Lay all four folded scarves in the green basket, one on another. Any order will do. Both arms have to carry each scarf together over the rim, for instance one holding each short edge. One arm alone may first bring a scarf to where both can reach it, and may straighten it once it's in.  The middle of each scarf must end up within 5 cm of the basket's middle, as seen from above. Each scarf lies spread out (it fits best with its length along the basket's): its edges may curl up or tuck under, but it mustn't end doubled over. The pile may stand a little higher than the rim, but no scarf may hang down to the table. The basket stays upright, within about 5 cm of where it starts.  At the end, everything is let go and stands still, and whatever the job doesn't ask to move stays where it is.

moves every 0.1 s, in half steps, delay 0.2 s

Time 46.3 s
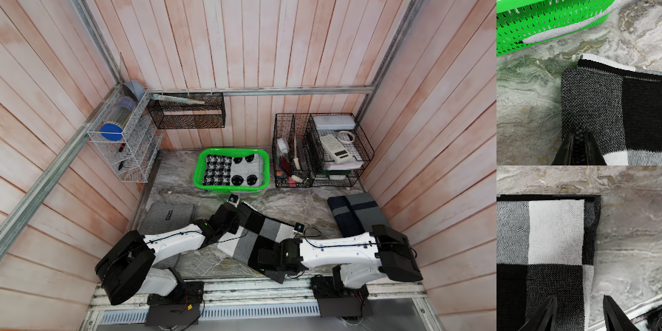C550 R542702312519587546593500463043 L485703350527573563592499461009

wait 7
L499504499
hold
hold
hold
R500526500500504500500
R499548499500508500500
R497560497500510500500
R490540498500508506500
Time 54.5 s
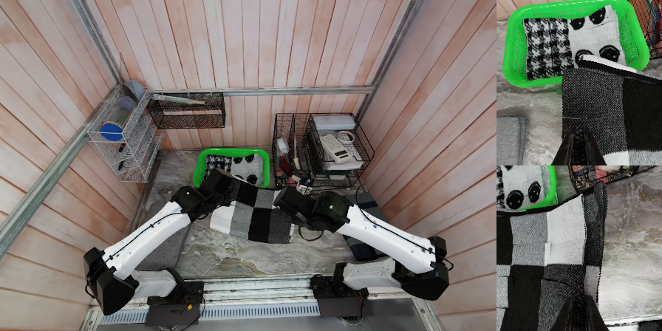C550 R538658337491583555595523481009 L473658359508572569599500487009

R458498549494482506493 L485486539494510500492
R454496564494482508493 L476486556493508498492
R460500547494482506493 L488484542496510499492
R460502547497482506493 L495486544497512497492
R462504553496482504493 L498486549497512497492
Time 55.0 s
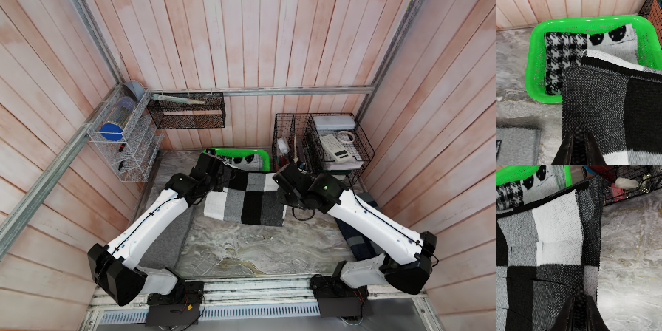C550 R532654349484582555594530484009 L465655370504572569600501493009

R461502571496484507493 L490486568499510496492
R465506553496486504493 L498486552499510496491
R467510552497486506493 L500486552500512494492
R468508556497486506493 L505484559500514494492
R468506573496486507493 L500484575500512494492
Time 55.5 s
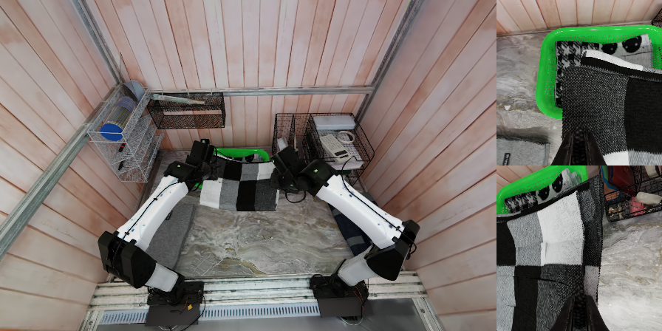C550 R527654361479581555593533487009 L461654380502573568600501495009

R468510553496486507493 L502488557500512494492
R471514553494486506492 L506492555500512494492
R471516556496486507493 L507492560500512494492
R470512576497488508493 L503490578502512493492
R474518553494488506493 L505494559500512494492
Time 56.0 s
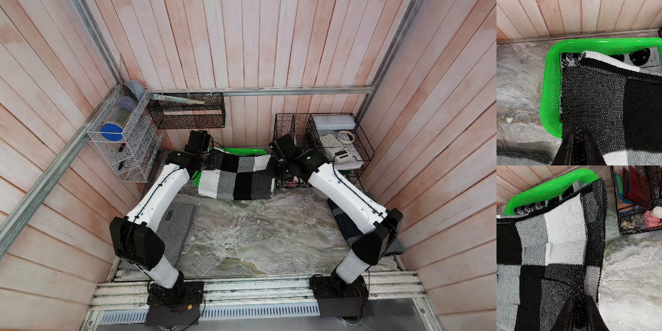C550 R523653375473579555592538490009 L458654392502573568600501496009

R474528550494488506492 L503504555500512494492
R471532553496486507493 L506508558500512494491
R472536569497486508493 L503512572500512494492
R468546576496486510493 L497524581500510494492
R466552574496486510493 L497528578500510494492
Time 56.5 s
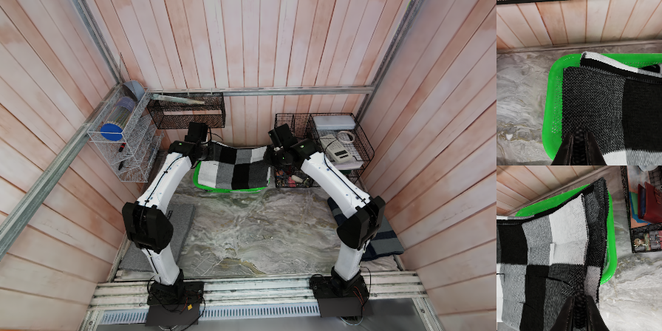C550 R521655390469578555590542491009 L454656405500573568600501498009

R468540548496488507493 L506516552502512493492
R471536542496490507493 L509510550504512493491
R472532541497490508493 L506506550507512493492
R475534549498490510493 L505506559507512493492
R474546550497490508493 L500516564507510493492
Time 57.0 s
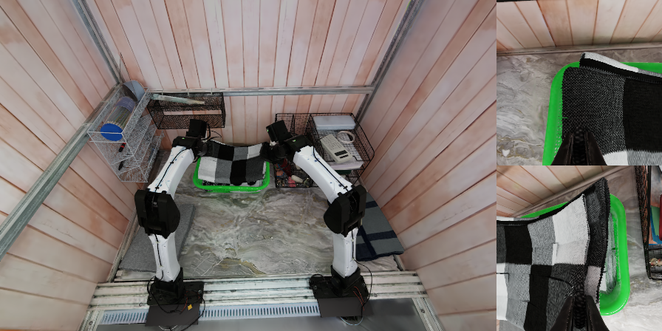C550 R516661401464577553589546494009 L451663415499575566600502500009

R480568534494492506493 L508536548506512492492
R483582517494492503493 L514554531506512492492
R486594503493492493493 L518570516504514493492
R489602497495494483493 L520580512504514493492
R487578498496494484493 L520546514510514493492
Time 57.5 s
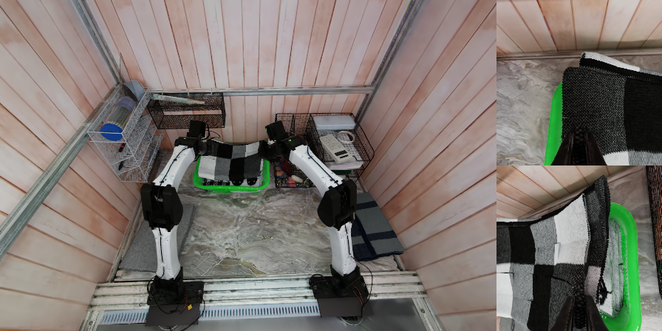C550 R515671408462576552588548494009 L448675422498576565600502501009

R492578500498496477493 L518524519514514492492
R497582500496498470493 L517516520514514492491
R503588497493498467493 L512522516511512492491
R503590494492498466493 L511526512509512492492
R504584493492498466493 L513526510507512490492
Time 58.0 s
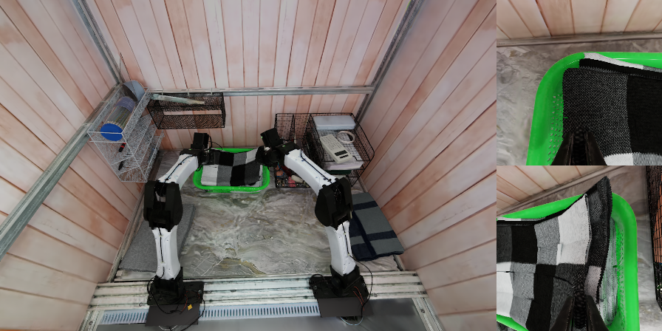C550 R514680409469580552592538497009 L448688422498575566600502500009

R506574492493498470493 L514526509506512492492
R502562487493498476493 L517524506503514492492
R500560486492498480493 L518526505503514492492
R499562484490498481493 L518526505500514492492
R500566486489498483493 L520528503500512492492
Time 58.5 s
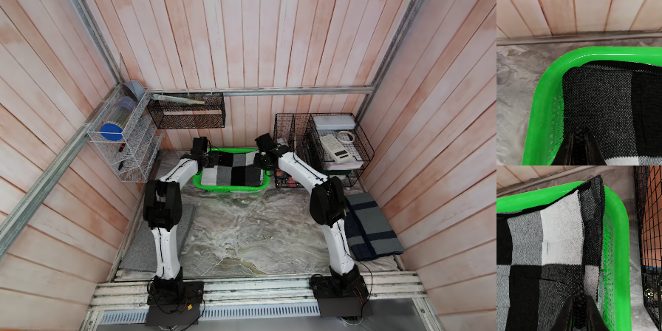C550 R515687410480582553596526496009 L446692423498573568600502500009

R497566486490496484492 L520530503499512493492
R497564486490496487492 L518534502497512491492
R496564484490496487493 L518536502497512491491
R496564484490496487493 L518532502497512491492
R496564484490496487493 L518528502497512491492
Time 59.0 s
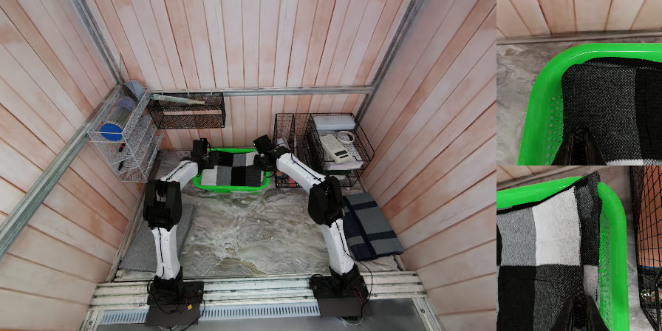C550 R516689410483583553597522496009 L446694423498572569600502500009

R496562484489496488493 L520524500496512493492
R496562484489496488493 L520522500496512493492
R496560484490496490492 L520522500496512493492
R496558484490496490493 L520522500496512493492
R495552486490496493493 L518520499496512493492
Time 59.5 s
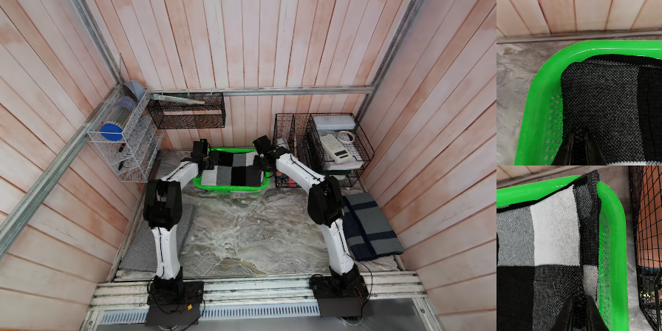C550 R516690410485583553598520496009 L446695423498572569600502500009

R495538486492496494493 L520516498496510493492
R496520487493496496493 L520510498497510494492
R496506487496496499493 L518510496497508497492
R493500490 L517508495497506497492
R493498490 L514508495497504497492
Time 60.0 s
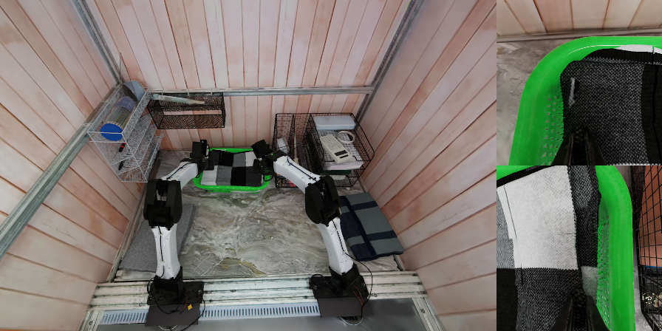C550 R516697409488585551598517495009 L446697424502572569600500497009

R493496493 L514506495
R492496494 L511504495
R492496494 L509502494
R493496496 L504502496
R493496496 L504500496
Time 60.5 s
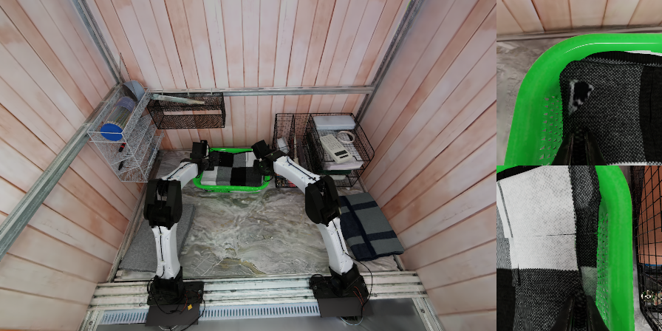C550 R516697409489586550599516495009 L446698423502573568600500497009

R494494497 L506500497
R494494497 L504500496
R494496497 L504500496
R494496497 L504500496
R494496497 L506500497
R494494497 L503500497
R496494499 L503498497
R496494499 L504498499
R496494499 L503500497
R494494500500498503523 L503498497499502499522
R494494500500498503523 L504498499500502500522
R499492504501502501517 L501498499500502500516
R519486526508514503500 L494500497
R526484536511518503500 L493502496
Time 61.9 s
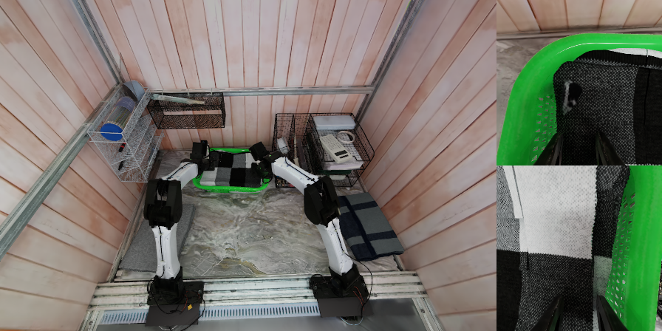C550 R512699403484589543599515504031 L448698424505572569600497496029

R526484536511518503500 L493502496
R524448527513516502500 L493466487
R522412520511514500500 L492432480
R542410498510518499500 L513424471499502504500
R567422474507526496500 L533414468503506503500
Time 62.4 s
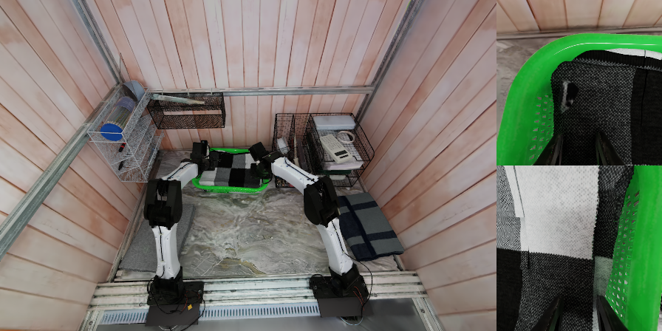C550 R512697404484588544598518501031 L448698422505574567600497496029

R581456460503528492500 L543422475506506503500
R591488456500532489500 L544442474506506503500
R594510459500534489500 L540462472503504503500
R597520456502536487500 L537472470503504503500
R574506479504528490500 L522480474
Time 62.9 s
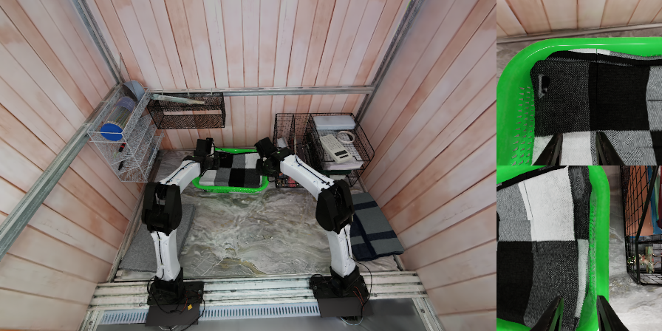C550 R522687395488588546598518490031 L458689417510574567599497489029

R571494484509528492500 L522482474503500503500
R574494481510530493500 L525478474504500504500
R590504463507534490500 L533476471506500503500
R574500479507528490500 L526472481506498503500
R572498480507528490500 L526470483507498502500
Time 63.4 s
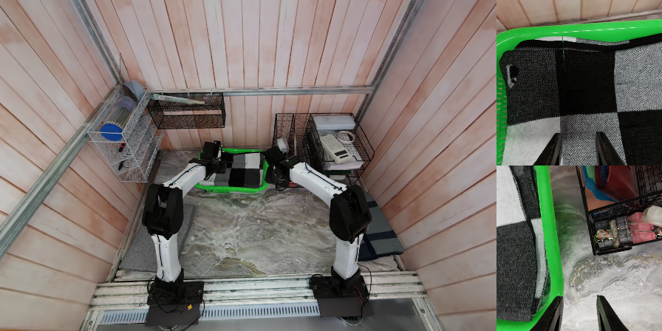C550 R534690385496589545596516476031 L467690411513575565598497483029

R577502476507530490500 L524472482507498502500
R591510459504534487500 L532474475507500502500
R575504474504528487500 L524472482507500502500
R574500476506528489507 L527470482508500503508
R580504470504530487507 L527470482510498502508
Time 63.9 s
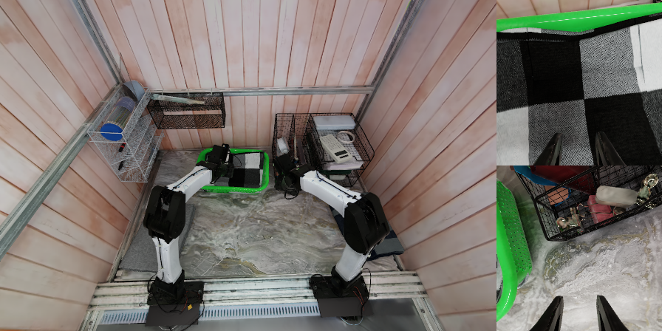C550 R545691377504589545592515463031 L477690406517575563597497477029

R596512452502534487500 L534472478507500502505
R577506467502528487500 L524472485508498500500
R577504467502528487505 L526472486508498500505
R580510462500528486505 L526472483508498500505
R596516447499532484500 L534472478507500502500
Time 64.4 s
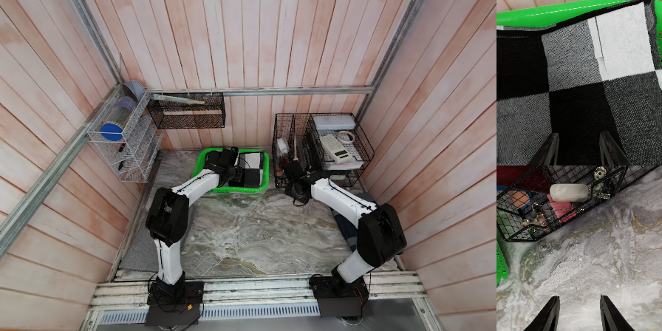C550 R554691370509589544586515452040 L486690401520575563596497472039

R578510460499526484500 L526472483507500502500
R577506462500526483500 L526472483507498502500
R581510458499528484500 L523472483507498502500
R596516444497532483500 L533472479507500502500
R580510456497526483500 L523472483507498502500
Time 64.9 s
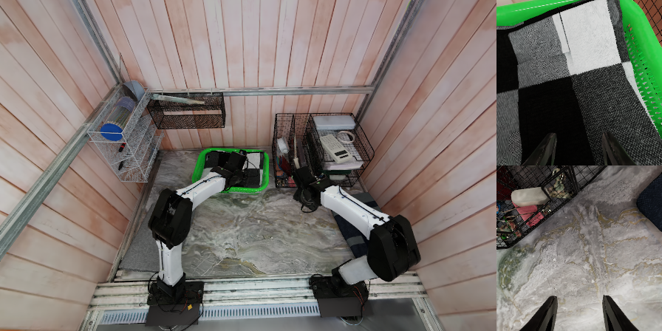C550 R565693361516590541579513441042 L494689396523575562595497468041

R577508456497526483500 L526472483507498502500
R581512452496526484500 L526472483507498502500
R594518439495530483500 L531472481507500502500
R577510453495524483500 L523472486507498502500
R574510453495524483500 L526472486506498500500
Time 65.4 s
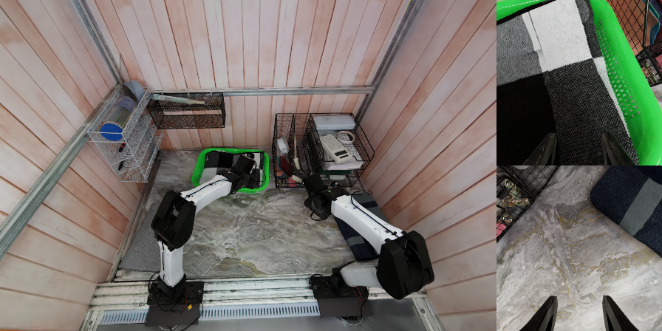C550 R578695352523590538570512429042 L504689391526575561593498463041

R580512448495526483500 L527472488506498500500
R595518434492530483500 L537472484507500502500
R576510449492524483500 L530472491507498502500
R574510450492522483500 L531476492507498502500
R577514445490522481500 L531484492504498501500
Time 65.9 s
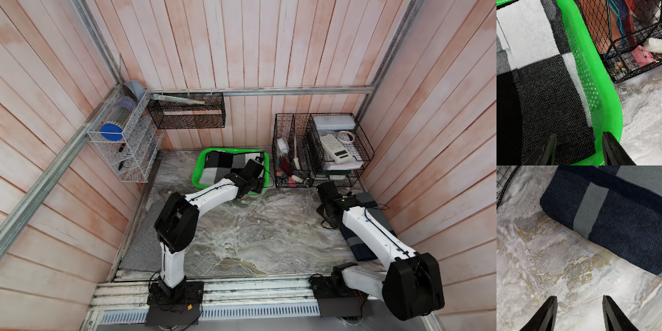C550 R589697343529590534558511420042 L513688385530574560591497458041

R592516431489528483500 L538488488504500501500
R570510446490520484500 L528494492
R569510447489518483500 L530502491501498504500
R572514442488518484500 L533504491503498506500
R585518429485522484500 L541502488503498506500
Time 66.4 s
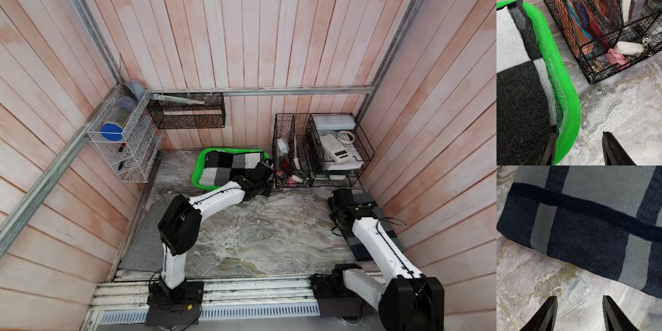C550 R600698335535589529547510412042 L521686380534573559588496453041

R565510446486516486500 L530502491
R560512447487512487500 L530502491501498504500
R563514445486514488500 L530504493503498506500
R573518435487520490500 L537504492503500506500
R556512451487512493500 L530504493
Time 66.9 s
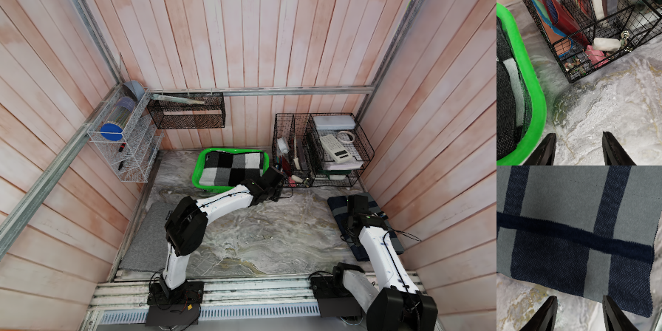C550 R612700325542588521533507406042 L530686375536573558586497450041

R546512461487506493500 L526506492501498504500
R540510467489504494500 L517504497503496503500
R539512465489506494500 L514504503504496504500
R536510468490506496500 L514502503504496504500
R529508475490504496500 L514500506504496504500
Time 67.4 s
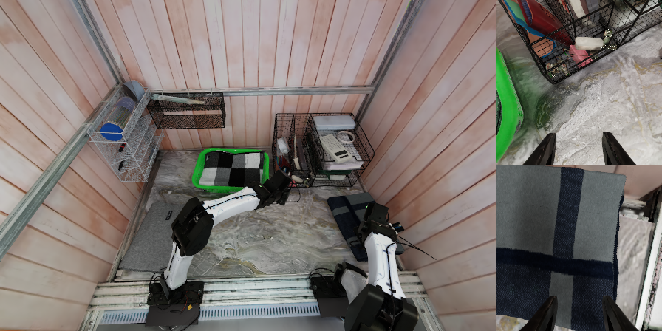C550 R622702317545588515523505403042 L537687371539573556584497446041

R524508476490504496500 L510500507504494504500
R522508479490502496500 L506502509504494504500
R520510478490504496500 L503504509503494506500
R522510476490504496500 L503504509503494506500
R522510476492506497500 L506502509504494504500
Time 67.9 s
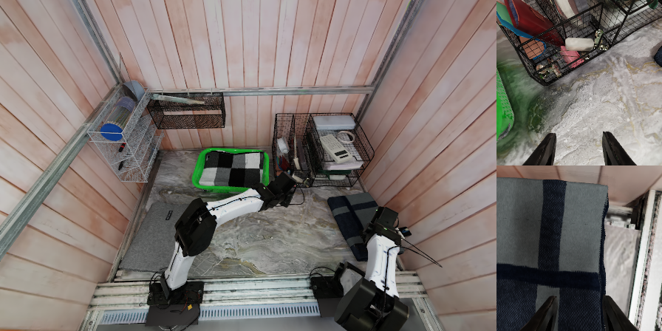C550 R625702315546588513520504402042 L541687370540573556583497445041

R517508481492504497500 L503502509504494504500
R512508486492502497500 L498502510503494503500
R507508487492500497500 L494500514503492503500
R507508487490500498500 L494500517503492503500
R506508486490502498500 L494500517504494504500
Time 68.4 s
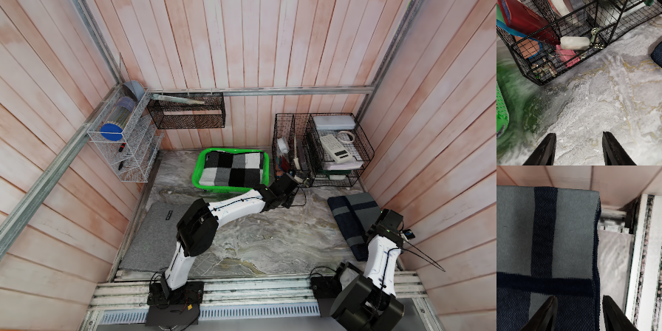C550 R627702314547587512518504402042 L542688369540573555583497444041

R507506487490502498500 L494498517504494504500
R507506487492502497500 L493500513503494503500
R506504489493502496500 L494502508
R506500492494502497500 L496502504
R503498494 L497502503
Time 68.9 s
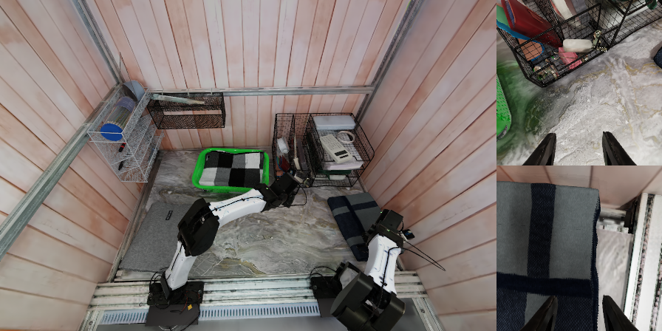C550 R627703313547588510519502402042 L542687370538573557584499446041

hold
hold
hold
hold
R509522494
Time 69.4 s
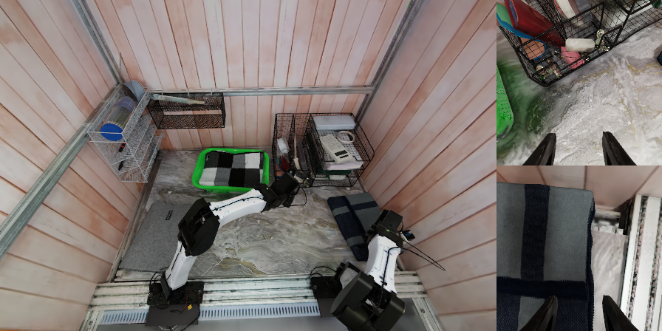C550 R628704312548588508518500402042 L542688370537573557584499446041

R516540490
R520554489
R514544500504494501500
R508532511507492499500
R503526517509492497500
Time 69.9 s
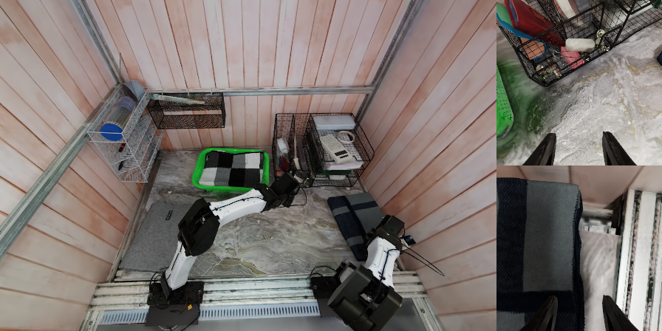C550 R630711307547588504515496401042 L542688370537573557584499446041

R498526516509494497500
R496524513508494500500
R491522508504494504500
R482526504501494510500
R475528500498494516500
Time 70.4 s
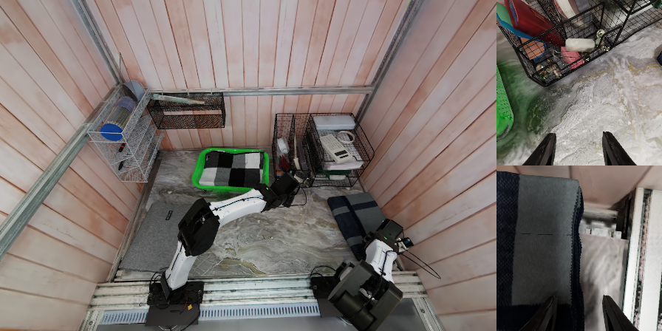C550 R632713309550586507517499401042 L542688370537573557584499446041

R470532498498494518500
R470530498498494518500
R472528497498494516460
R472528497498494516460
R472526491495496515481
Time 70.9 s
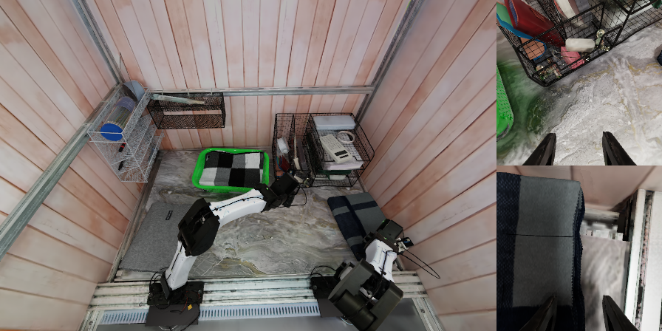C550 R632713310550586509518500402020 L542688370537573557584499446041

R470526490495496515493
R472526491495496515493
R473524490497496514493
R476522490496498513493
R478520491497498511493
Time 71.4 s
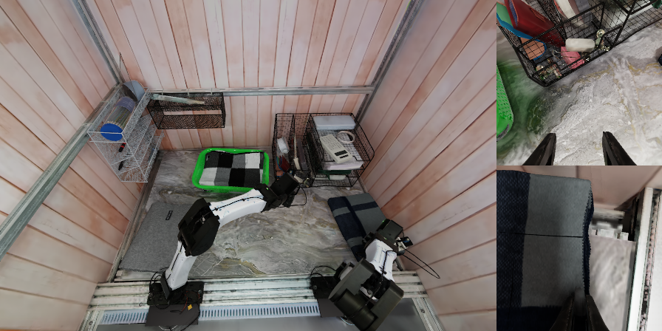C550 R631714310549587509518500402009 L542688370537573557584499446041

R479516493496498510493
R479516493496498510493
R480516491496498510493
R480516491496498510493
R480516491496498510493
R480516491496498510493
R485486495497498508493 L503498500
R489458500499496504493 L503498500
R480438508500486500493 L506498500
R474424519503476494493 L507496502
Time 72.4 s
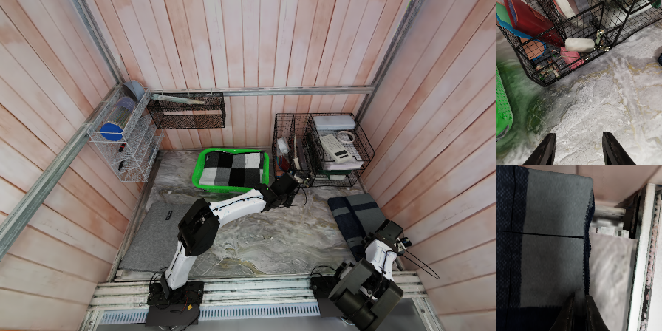C550 R630714309546589508519500402009 L542688370537573557584499446041

R464432532506464489493 L511502503500502500500
R453446537509456489493 L513510504
R443464533507452493493 L516528502499504504500
R439472529507452493493 L521538502499504504500
R436480526506452494493 L525544500500506503500
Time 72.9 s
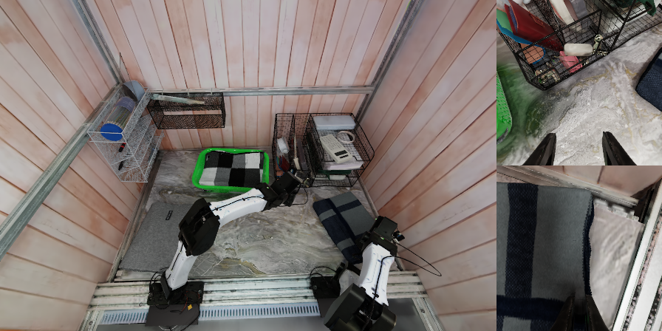C550 R619707312542589518540500408009 L543687371538572558584498446041

R433484526504452496493 L531546501501508501500
R440486527504456496493 L534544501503508500500
R451482530507464496493 L531542501503508500500
R466480531510474493493 L525536500503508500500
R480476534513484493493 L523526500503506500500
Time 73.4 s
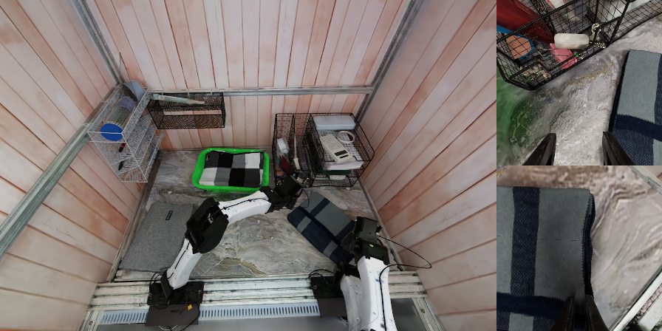C550 R604707315532590531571499429009 L547697371538574556583499445041

R488474537516490493493 L517520500503506500500
R494474537516494493493 L516518499501506501500
R495474538516494493493 L513518499501506501500
R496472540517494495493 L511518497501506501500
R496470542520494495493 L511516497503506503500
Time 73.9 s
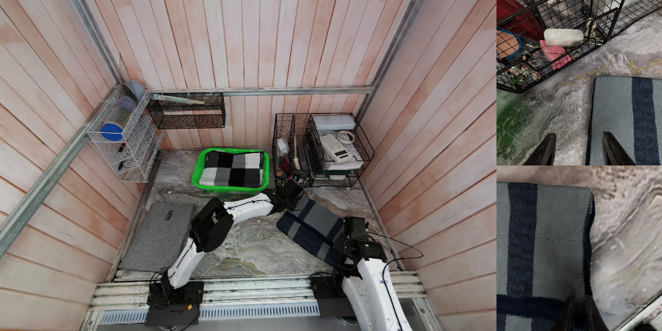C550 R599708317527591532579498439009 L549700372540573555583498444041

R495470544521494493493 L511516497503506503500
R495468544521494493493 L509520497501504504500
R501470541520498495493 L507516496
R506470538520502495493 L506514497
R508468537521504496493 L506508497
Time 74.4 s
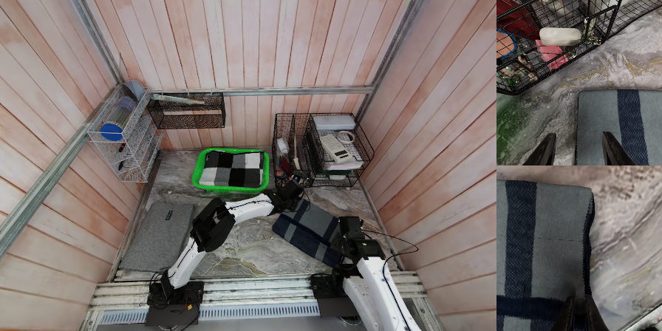C550 R596708318525591534583497445009 L550702372540573555582498443041

R508468537521504496493 L506506497
R508468537521504496493 L506508497
R509468536521504496493 L504506499
R508470531518504496493 L503504500
R507474524516504496493
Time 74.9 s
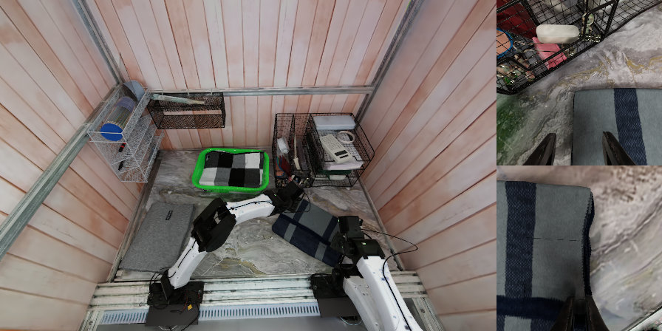C550 R597707319525590536583499444009 L550703371540573555582499442041

R505482517510502496493
R506492506
hold
hold
hold
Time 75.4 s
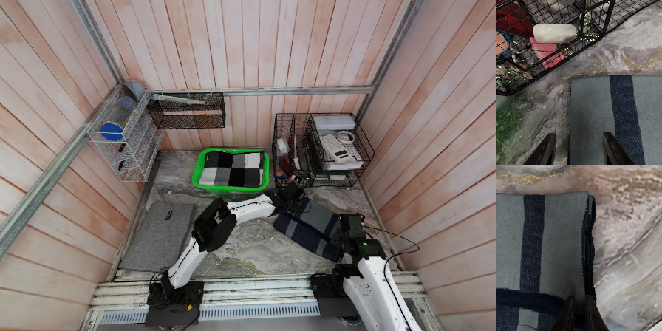C550 R597704323527587542583501444009 L551703371540573555581499442041

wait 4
L499524504500502500500
L498544507500504500500
L497560506
L493560498497506503500
L490558496496506504500
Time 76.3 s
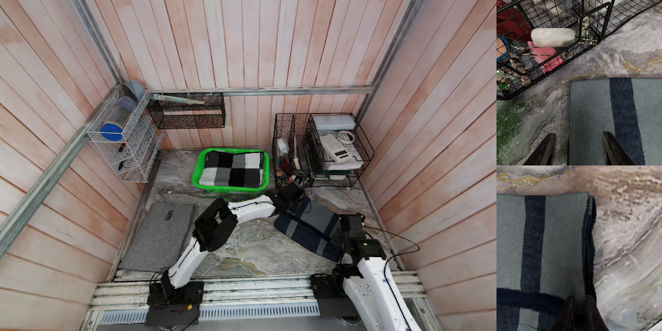C550 R597704323528587542582501443009 L552705372542571556581499441041

L492546494
L492542497
L490542496
R496498501 L487542493494502503500
R491492503 L483542491491502506500
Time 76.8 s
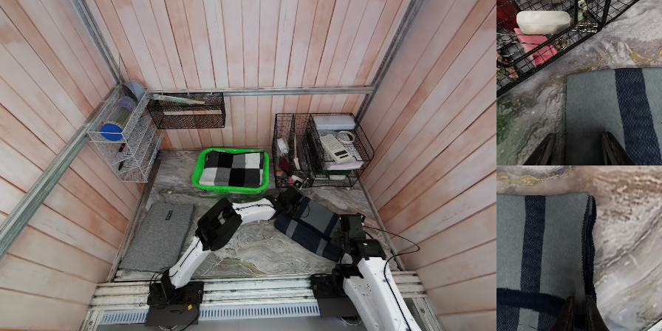C550 R598704323528587542582501443009 L552711372542571556580500440041

R489488505 L480544488490502507500
R487490507 L479548487487502510500
R491496506 L478548485487502510500
R494500503 L478548485487502510460
R496502501 L478548485487502510460
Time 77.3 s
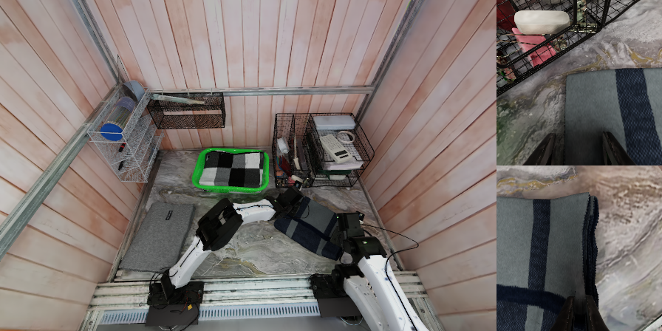C550 R596702324529586542583500444009 L553711372543571556580500440041

R496502501 L475550485488502511480
R494502503 L478548483487502510491
R494502503 L478546483487502510491
R494502503 L478544483488502511491
R496502501 L479542484488502511491
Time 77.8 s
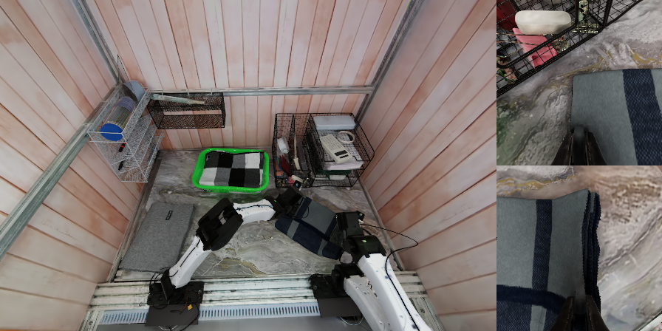C550 R596702324529586541582500443009 L552712373543570556580499440009

R496502501 L480538486488502511491
R497500503 L482536484491502511491
L482534484491500511491
L483532486491500511491
L485530487491502511491
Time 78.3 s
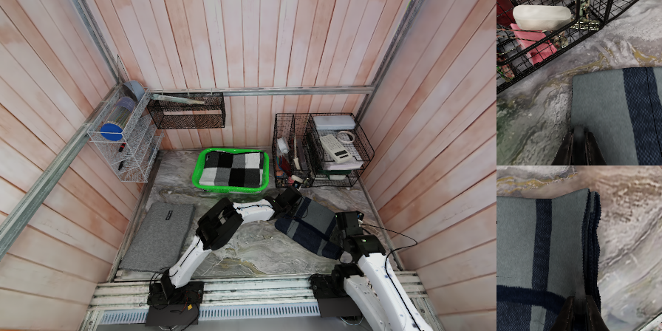C550 R596702324529587541582500443009 L552713373544571556580498440009

L485530487491502511491
L485530487491502511491
R496476507501494501493 L475498483493496510491
R494452514503488503493 L465468481493490510491
R484434518501486504493 L452434482494484508491
R479430515500486503493 L448402486497482508491
R469424519501488501493 L445362495503482503491
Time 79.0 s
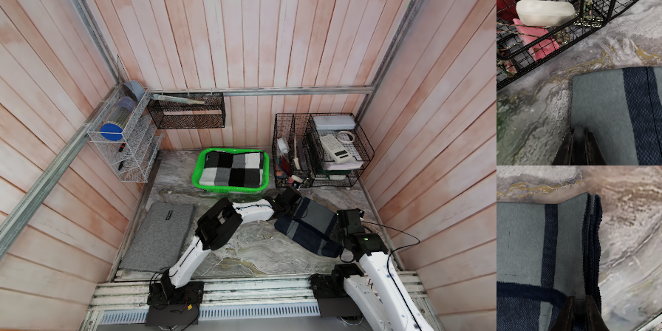C550 R594696326523587544585504447009 L549712371540574555582498443009

R463414525504490501493 L449322505511482495492
R480436519507498499493 L471330514516488488492
R501466510506508497493 L493350518519492482492
R497462511507508499493 L480346522520490481492
R498466510507508499493 L488360522520490481492
